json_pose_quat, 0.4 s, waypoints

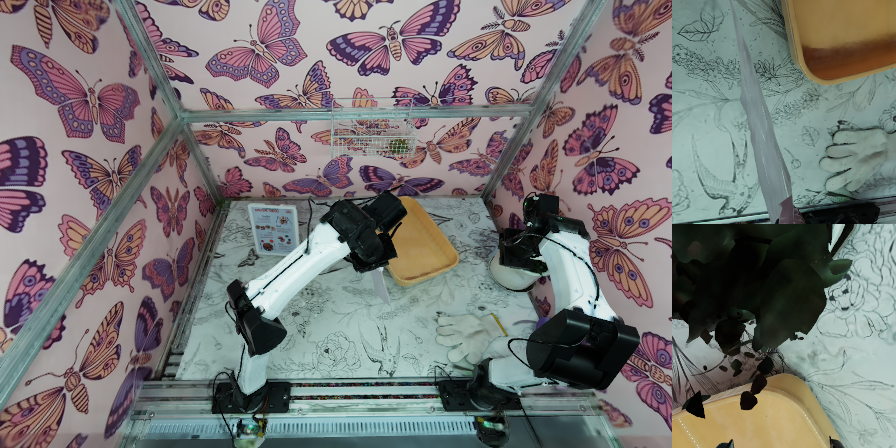R 316 -406 202, 35 -10 -93, -92 17 -36, 40. L 256 -37 271, 21 -32 -92, 17 -92 36, 8. Camera -118 68 880, 64 1 -77, -1 -100 -1
{"right": {"position": [0.316, -0.406, 0.202], "rotation": [0.104, -0.625, 0.759, -0.150], "gripper": 0.040}, "left": {"position": [0.256, -0.037, 0.271], "rotation": [0.175, 0.975, 0.101, 0.091], "gripper": 0.008}}

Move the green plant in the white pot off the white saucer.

{"right": {"position": [0.297, -0.473, 0.217], "rotation": [0.101, -0.463, 0.859, -0.194]}, "left": {"position": [0.257, -0.037, 0.269], "rotation": [0.173, 0.976, 0.101, 0.091], "gripper": 0.000}}
